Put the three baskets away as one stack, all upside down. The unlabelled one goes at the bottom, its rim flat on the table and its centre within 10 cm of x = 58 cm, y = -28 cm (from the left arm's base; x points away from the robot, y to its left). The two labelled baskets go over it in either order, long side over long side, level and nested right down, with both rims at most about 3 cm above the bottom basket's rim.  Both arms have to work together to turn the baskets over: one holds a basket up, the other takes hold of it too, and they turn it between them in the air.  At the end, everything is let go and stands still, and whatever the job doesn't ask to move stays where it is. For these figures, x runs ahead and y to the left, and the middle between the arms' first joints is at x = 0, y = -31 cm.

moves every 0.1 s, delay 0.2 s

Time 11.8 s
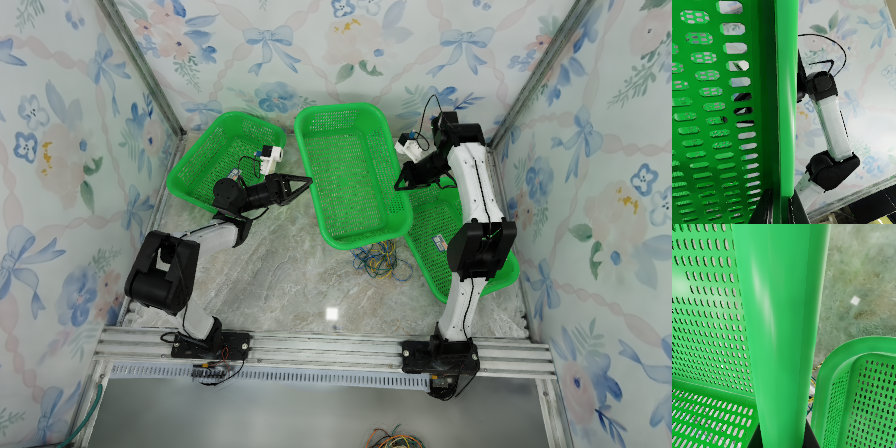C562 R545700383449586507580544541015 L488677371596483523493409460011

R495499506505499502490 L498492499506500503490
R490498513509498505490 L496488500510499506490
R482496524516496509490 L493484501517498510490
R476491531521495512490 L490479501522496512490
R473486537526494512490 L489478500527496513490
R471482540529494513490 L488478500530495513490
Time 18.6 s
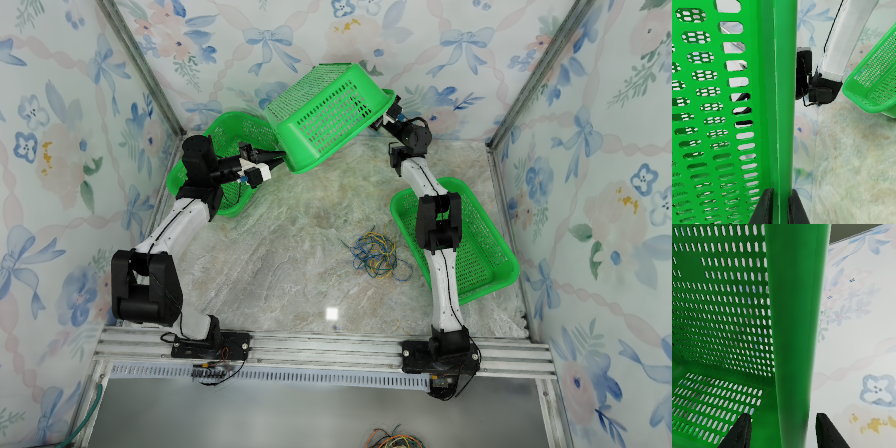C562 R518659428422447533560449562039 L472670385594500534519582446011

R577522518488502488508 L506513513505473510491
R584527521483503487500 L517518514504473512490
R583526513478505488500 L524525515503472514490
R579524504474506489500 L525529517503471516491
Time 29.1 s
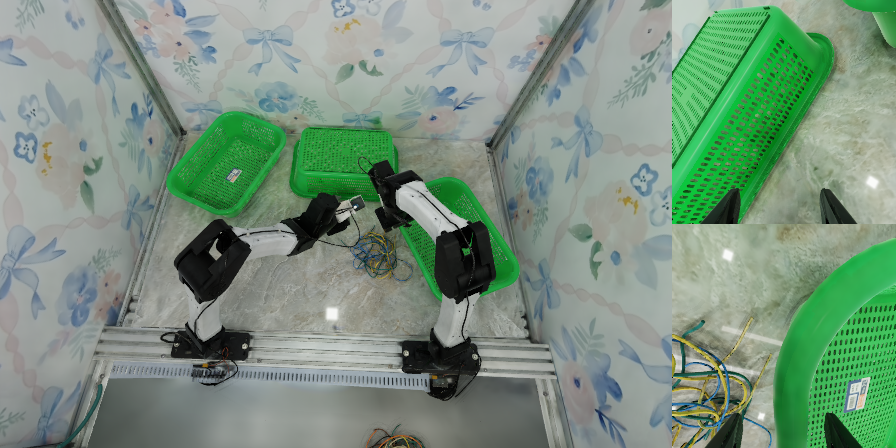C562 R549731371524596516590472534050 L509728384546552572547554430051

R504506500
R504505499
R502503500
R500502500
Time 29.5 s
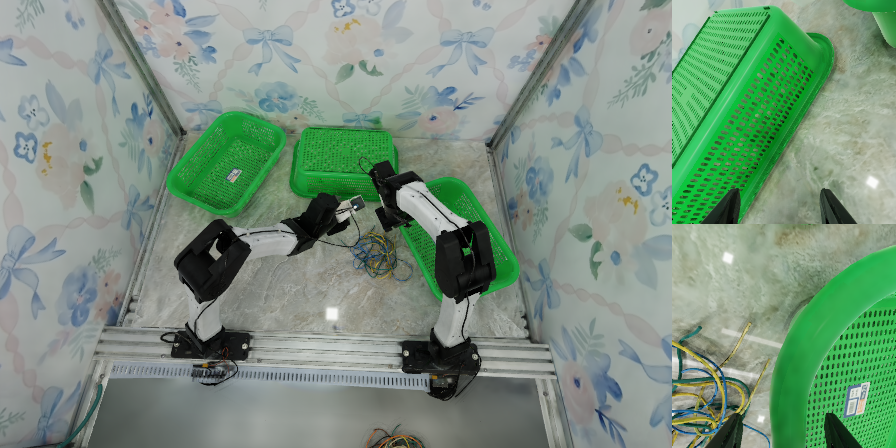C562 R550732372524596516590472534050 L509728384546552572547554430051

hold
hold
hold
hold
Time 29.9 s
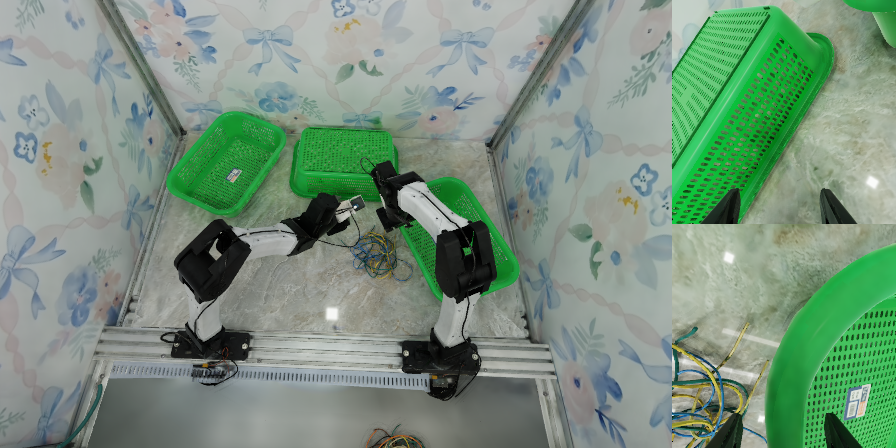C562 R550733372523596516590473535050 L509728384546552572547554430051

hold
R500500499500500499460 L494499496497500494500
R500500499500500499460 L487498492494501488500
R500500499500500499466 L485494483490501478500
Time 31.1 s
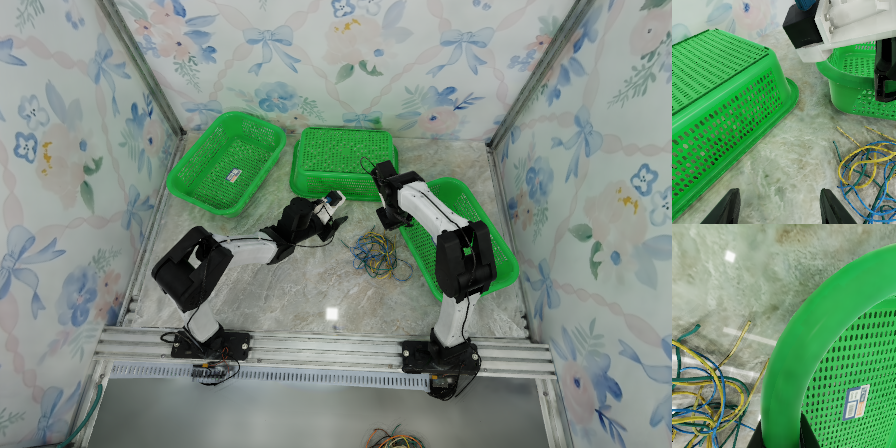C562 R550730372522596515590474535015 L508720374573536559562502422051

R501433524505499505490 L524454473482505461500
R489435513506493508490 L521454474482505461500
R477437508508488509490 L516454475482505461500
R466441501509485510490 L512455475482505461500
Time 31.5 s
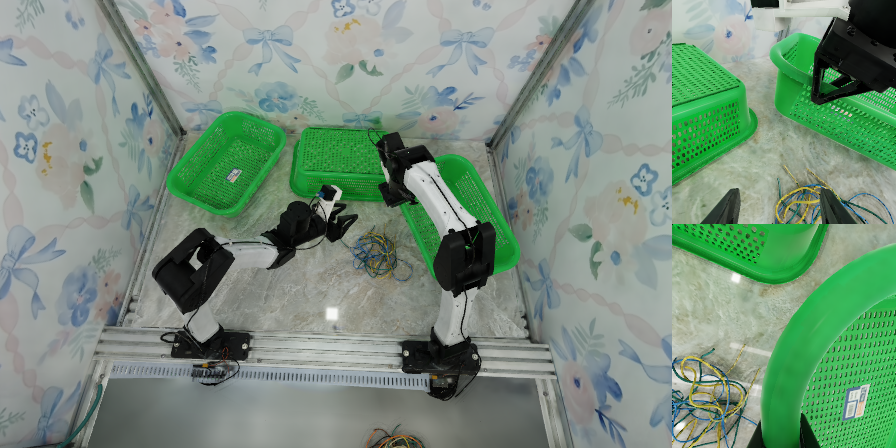C562 R548710384515596525592477531015 L516709369583518552555467423051

R458442499511483511490 L510457475482505462500
R449444493512482510490 L508460476481505462500
R445444490513482510490 L506462477481506463500
R449450488513485509490 L505469481482505466500
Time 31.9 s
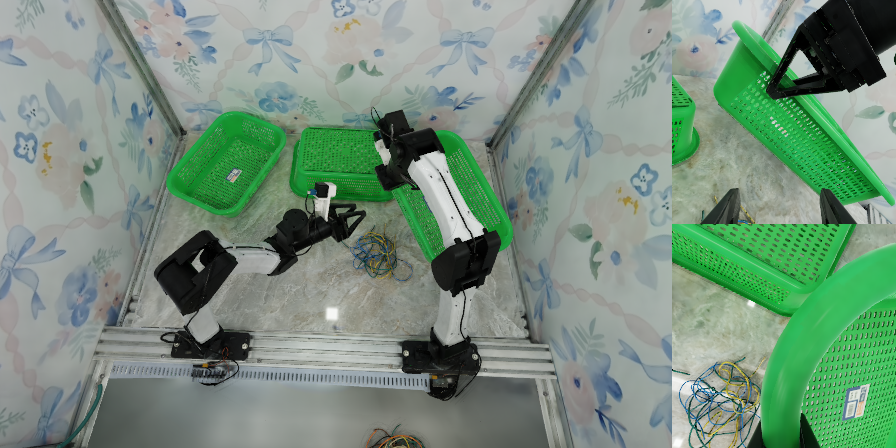C562 R537693385501593536590483541015 L520696362588495547535438430051

R455456488513487508490 L503475484483504470500
R467467490511491506490 L502482487486503476500
R475470493510493505490 L501487490489502481500
R485472498510496505490 L499493495492500488500
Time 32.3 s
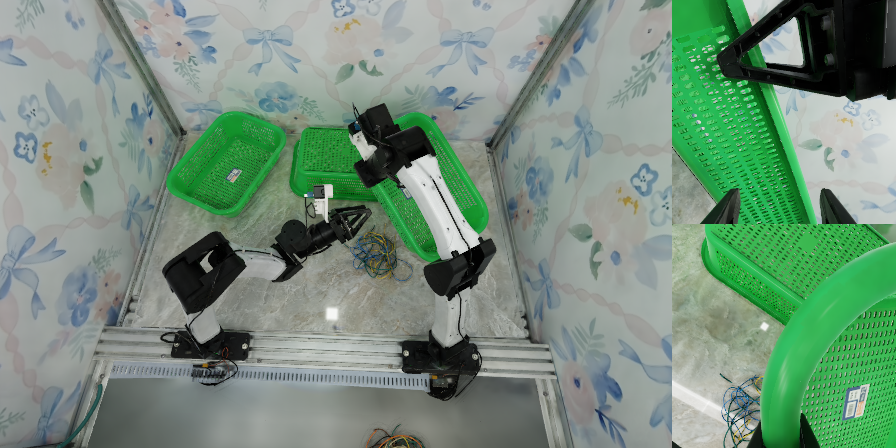C562 R522683381489590543584485552015 L523687357586476545510421440051

R492472502510498505490 L498498497494500493500
R496476503509499504490 L498501498496500497500
R497476503508499504490 L498503498497500499500
R497476503508499504490 L499505498
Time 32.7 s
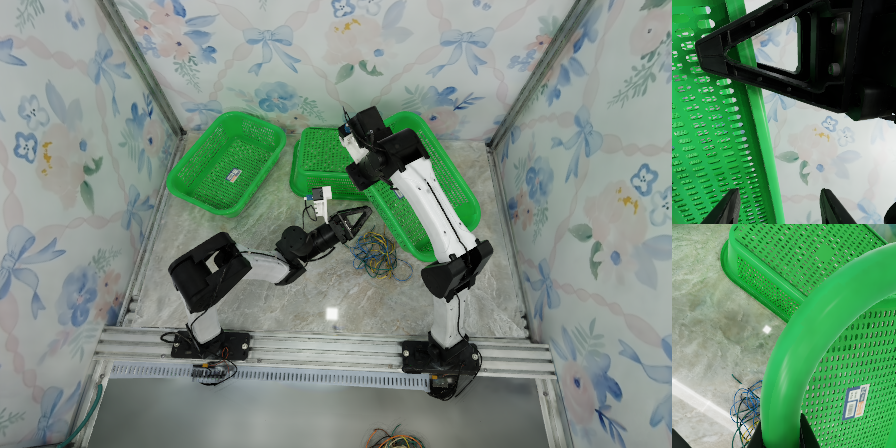C562 R519682380487589544582485555015 L523684356584470546502417444051

R497476503509499504490 L499505498
R497478503508499504490 L500505497
R498482502506499503490 L500505497
R499486501505500502490 L500503498
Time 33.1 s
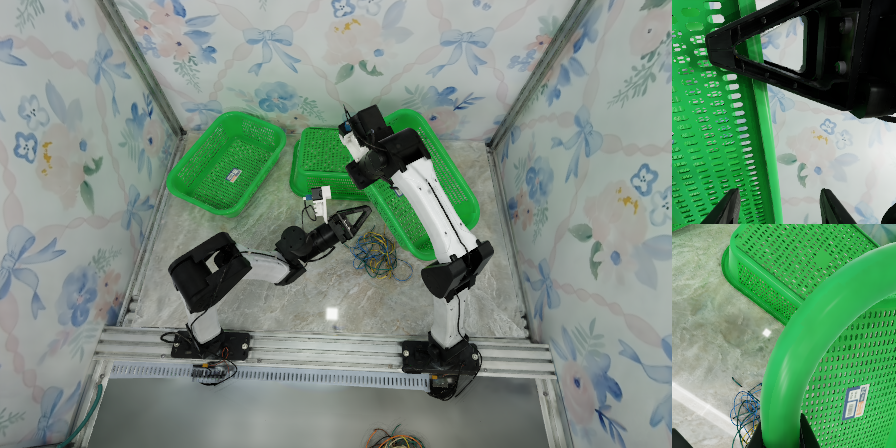C562 R518680381485587547583485554015 L523684356583470547501416445051

R500490500503500501490
R501496500
hold
R502501501
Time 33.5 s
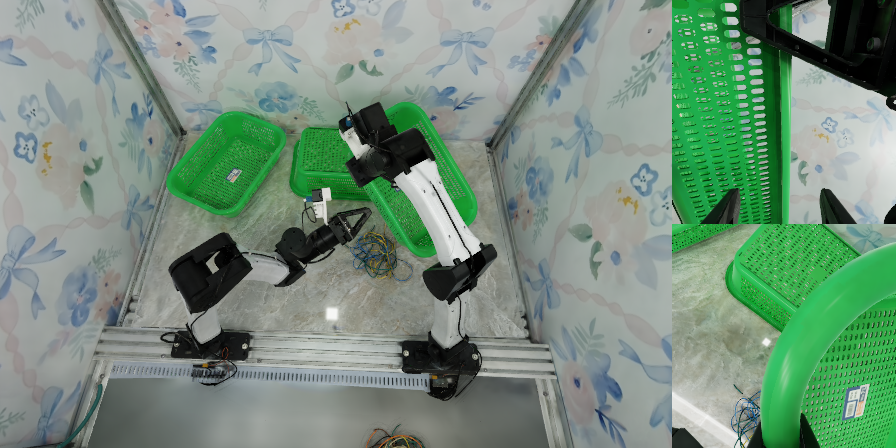C562 R517676381483585550583485554015 L523685356584471547502416446051

R501501501
R501501500
R501502500
R501504500
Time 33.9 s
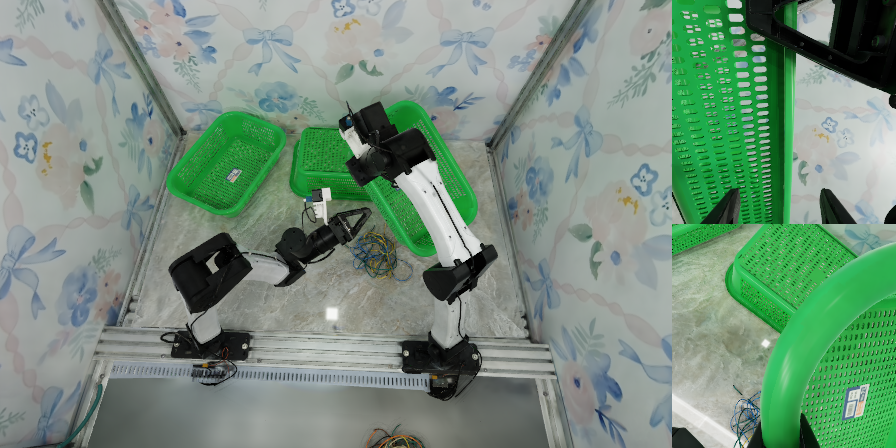C562 R518675381483584551583484554015 L523685356584471547502416446051

R501504500
R501504500
R501504500
R501504500 L508496506500499501500
R500504500 L517492513500499502500
R500504499 L525488517
R500504500 L530488518
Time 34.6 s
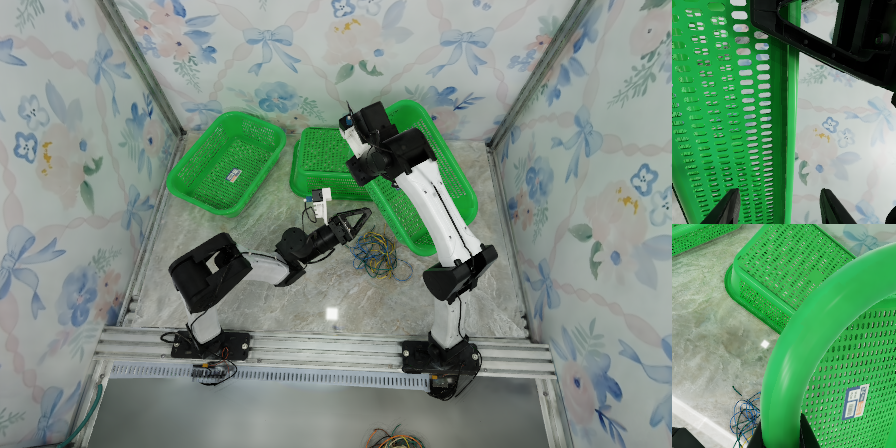C562 R518675381483584551583484554015 L524685357584472547502416446051

R500503500 L527500515499500503500
R500503500 L524510513498499505500
R500503500 L516512510498499505500
R500503500 L511509507499499504500
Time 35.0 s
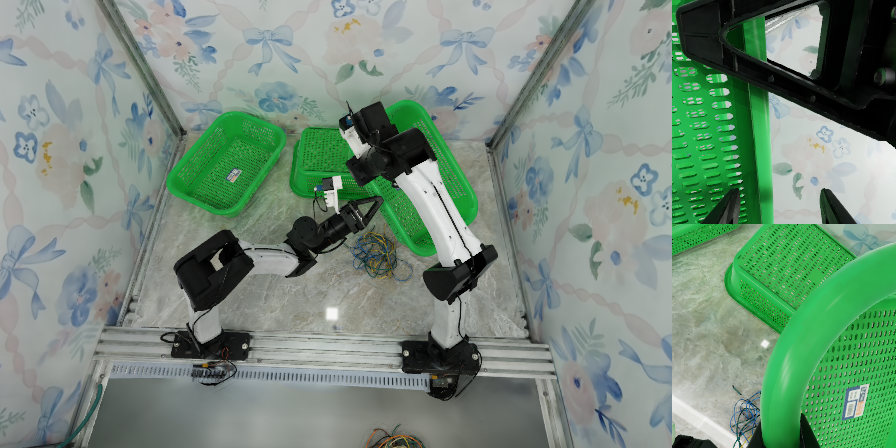C562 R518675381484585551583484554015 L530679361583470547501416445051

R498503499 L509509505499500503500
R497503499 L508509505499500503500
R497501499 L507507505
R497500500 L507507505
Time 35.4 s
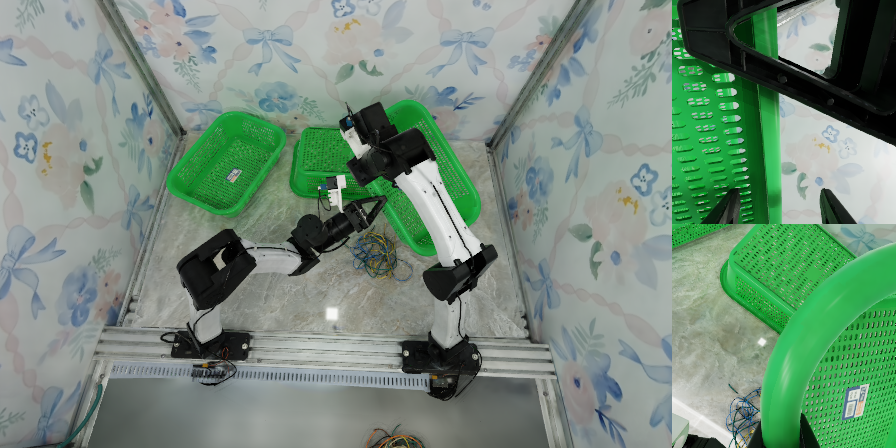C562 R519676381485585551583482554015 L532679361583471547502416446051

R497500500 L506507504
R495501498 L505507503
R494500497 L503506502
R494500497 L502505501
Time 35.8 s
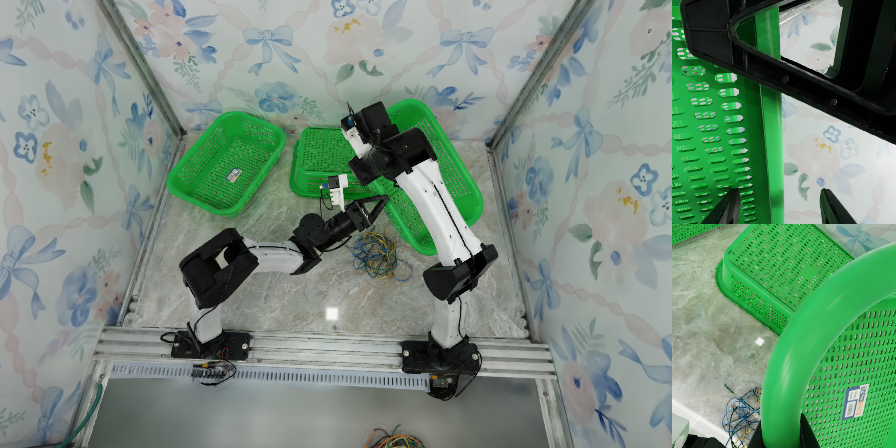C562 R520676382487585552583481553015 L533680362583472547502416445051

R493500497499499503490 L502504500
R494500497499499503490 L501504501
R494500497499499503490 L501504501
R494500497 L501504500
R494500497 L501503500
R494499497 L501503500
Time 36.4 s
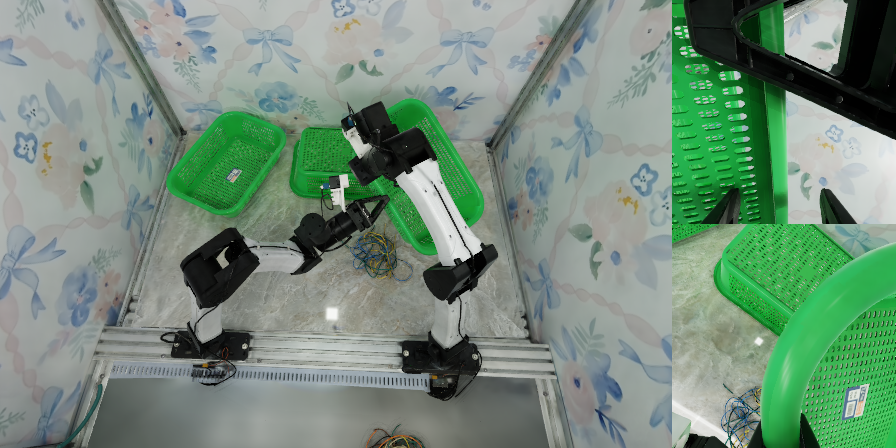C562 R520676382487585551583480553015 L533680362583472548503416445051

R494499497 L501502500
R494498497499499503490
R494498497
R494498497499499503490
R494498497
R494498497
R495498497
R494498497
R494498497
R494498497
R495498497 L501502500500500500460
R494498497 L501501500500500500460
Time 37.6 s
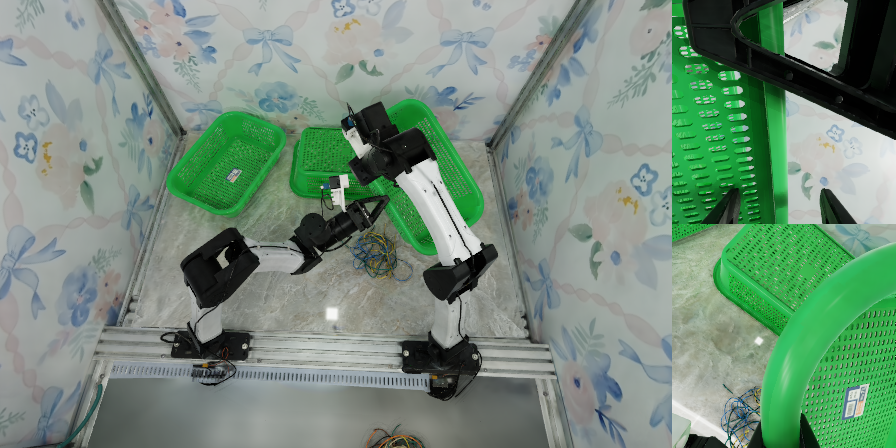C562 R520676382487585551583480553015 L533680362583472548503416446051

R495498498 L500496498501501499467
R496498498 L499495498501500499488
R496498498 L498496499501500499490
R496498498 L498496499501500499490
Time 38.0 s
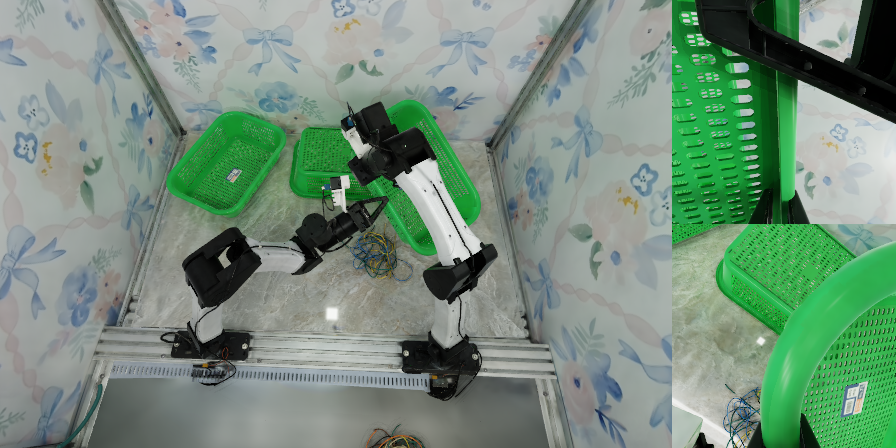C562 R520677382486585551583482553015 L534682362584474548504416446011

R496498497 L498496499501500499490
R496490495503499505490 L497492498504500503490
R496482493507499509490 L496489497507500507490
R496470489512499515490 L495483494512500513490
R496458486516499520490 L493476492517500517490
R496451483519498524490 L492471489520501519490
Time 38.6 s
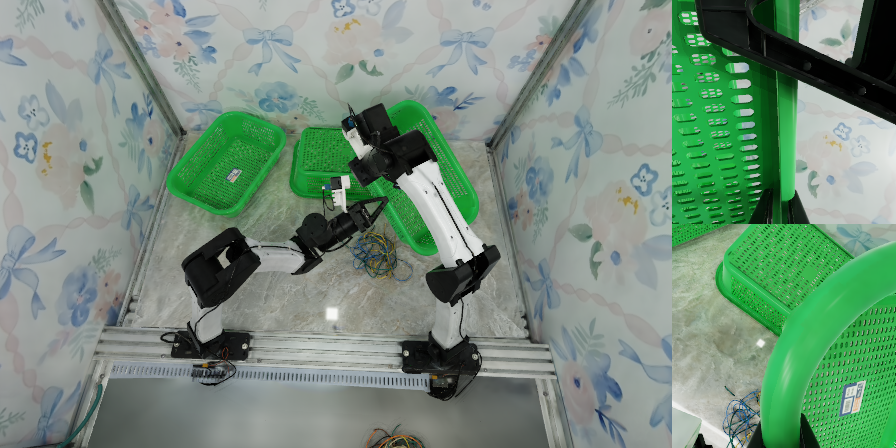C562 R520676381484582554584482551015 L534682362585477548509417444011

R495450483520497525490 L492471489522501520490
R496452484520496525490 L492473492522501520490
R496453485521496524490 L492473494522501520490
R496456484521495524490 L492475494522501520490
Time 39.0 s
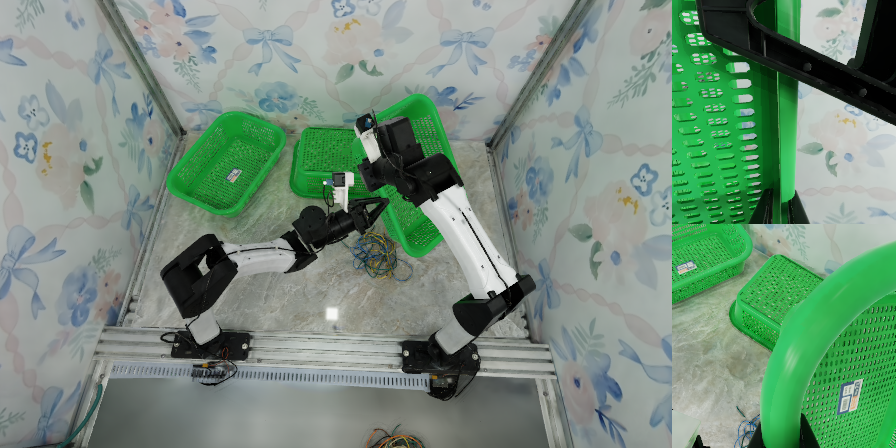C562 R522664376471566569588489547014 L533677358589486543523433430011

R497456482521495524490 L492475493522501520490
R498458481522494523490 L492476493522500520490
R498460480522494523490 L492476493523500520490
R499462479523494522490 L492477493523500520490
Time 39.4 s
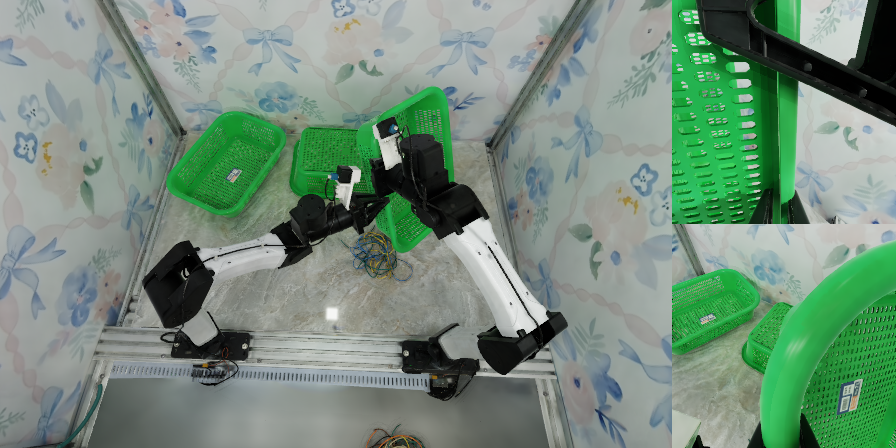C562 R524654371461544581590498544014 L532672356592497540534454418011

R500463478523493522490 L493477493523500519490
R501464477524493522490 L493477493523500519490
R502465475524493521490 L493477494523500518490
R503466473525493520490 L494476493524500518490
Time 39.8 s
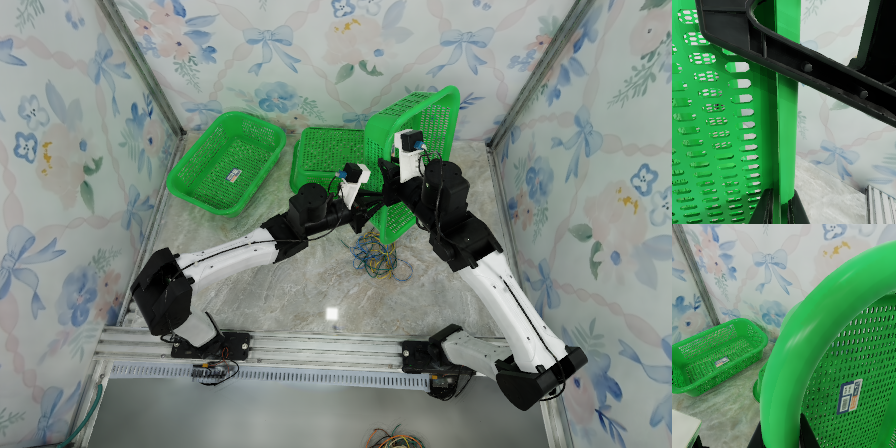C562 R528647366457519588590509542014 L531669355592509538539478411011

R504466472526492520490 L495475492524499518490
R506468471527493520490 L496475492525500518490
R507469471527493520490 L496476492525500517490
R508471470528493519490 L497476492525500517490
